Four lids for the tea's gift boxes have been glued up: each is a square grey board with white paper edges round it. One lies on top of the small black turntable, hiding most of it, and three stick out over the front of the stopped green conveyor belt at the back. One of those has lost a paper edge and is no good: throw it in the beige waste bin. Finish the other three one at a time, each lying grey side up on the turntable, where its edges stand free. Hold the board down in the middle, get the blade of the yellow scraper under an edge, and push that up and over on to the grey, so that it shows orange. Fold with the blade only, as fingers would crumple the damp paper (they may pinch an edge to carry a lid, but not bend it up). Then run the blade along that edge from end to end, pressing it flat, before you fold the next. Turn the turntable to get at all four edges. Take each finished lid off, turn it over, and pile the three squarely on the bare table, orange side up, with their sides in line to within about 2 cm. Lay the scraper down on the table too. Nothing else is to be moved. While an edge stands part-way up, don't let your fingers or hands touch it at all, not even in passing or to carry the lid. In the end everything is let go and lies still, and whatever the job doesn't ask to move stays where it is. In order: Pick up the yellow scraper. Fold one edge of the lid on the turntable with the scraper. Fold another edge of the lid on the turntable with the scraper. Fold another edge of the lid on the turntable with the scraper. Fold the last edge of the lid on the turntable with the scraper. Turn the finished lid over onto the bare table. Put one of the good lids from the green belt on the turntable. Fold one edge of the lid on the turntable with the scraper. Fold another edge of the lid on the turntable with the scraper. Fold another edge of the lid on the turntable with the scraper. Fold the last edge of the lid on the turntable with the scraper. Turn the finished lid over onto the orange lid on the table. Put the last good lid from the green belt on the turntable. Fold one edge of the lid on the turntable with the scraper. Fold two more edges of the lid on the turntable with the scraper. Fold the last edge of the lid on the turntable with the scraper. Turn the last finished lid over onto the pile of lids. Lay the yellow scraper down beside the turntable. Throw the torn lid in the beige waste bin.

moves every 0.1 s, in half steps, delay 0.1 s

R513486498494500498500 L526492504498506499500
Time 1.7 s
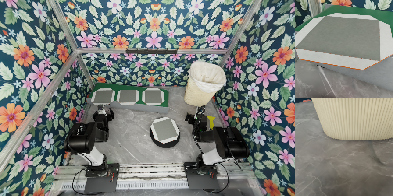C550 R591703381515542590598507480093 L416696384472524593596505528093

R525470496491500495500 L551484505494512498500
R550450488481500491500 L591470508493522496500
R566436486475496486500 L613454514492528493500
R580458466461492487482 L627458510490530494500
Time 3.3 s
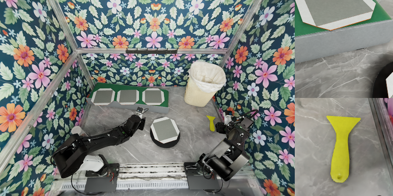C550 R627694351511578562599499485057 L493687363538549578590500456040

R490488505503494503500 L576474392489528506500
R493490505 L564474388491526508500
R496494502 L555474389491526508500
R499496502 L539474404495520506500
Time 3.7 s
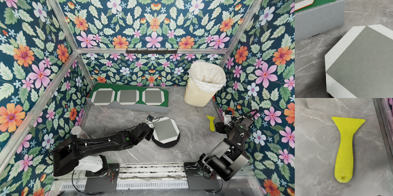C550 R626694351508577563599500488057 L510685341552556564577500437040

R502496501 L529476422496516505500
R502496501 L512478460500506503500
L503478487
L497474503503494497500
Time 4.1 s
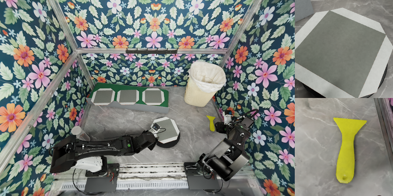C550 R626693351507577563599500488057 L513686330556560557571501430040

L499472507504494495500
L502470507504496495500
L503470505505496494500
L503472505502496494500
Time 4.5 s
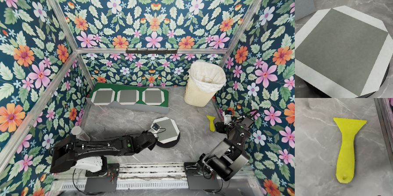C550 R626693351507577563599500488057 L513684331555560558572501431040

L500484503
L500494503
hold
hold
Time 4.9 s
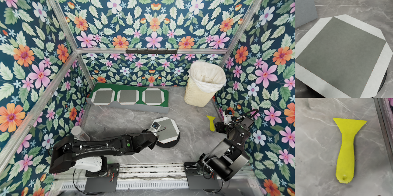C550 R626693351507577563599500488057 L513682331555559559573500432040

hold
hold
R502514510506502500500 L520500507499488486500
R504528520513504498500 L541500514497476470500
R508550533524508497506 L572498524495458445500
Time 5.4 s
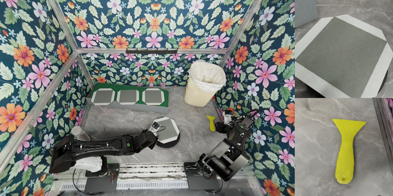C550 R626693352508576564599499488057 L514682331555558560575498434040

R507570546531508498506 L594492532492444424500
R511574560539510495509 L603480534489436403500
R517566571546510490505 L603464534490430387500
R522546569549510487506 L594456526488430378500
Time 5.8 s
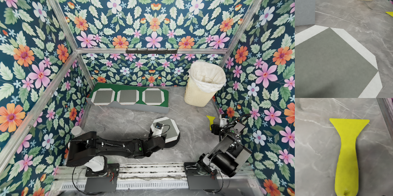C550 R625710356511569571598503483066 L529687334553543573585469457040

R529528568547510483500 L582456519485432372500
R528508556541508483500 L566460507482436369500
R524500542533506484500 L551468499482440369500
R517498526524504484500 L536474489479444370500
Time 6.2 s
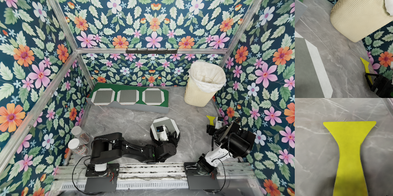C550 R628719363515558580598503479069 L543683335546519587561422485040

R510508516516504488500 L526484483480446371500
R502522507509502492500 L513488476479452375500
R499530502507502495500 L502496473479454378500
R498528499505502497500 L493502475482462396500
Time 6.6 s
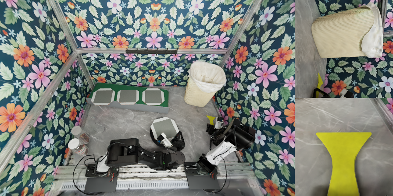C550 R629721366517553583598501479069 L550680330531504595506400502040

R497524497 L490508478484468412500
R494524492 L489514488491478444500
R491524486495504503500 L491518495495488469500
R489526485492504503500 L493522499498494487500
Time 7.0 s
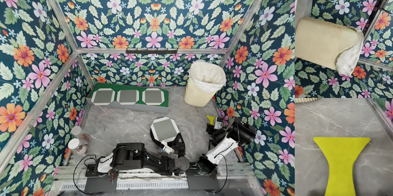C550 R630721367518548586598499479069 L549678328520500598470405506040

R489526485492504503500 L498524499
R489526485492504503500 L501526498
R489526485493502505500 L503526497500502506500
R489526485493502505500 L504522498500502506500
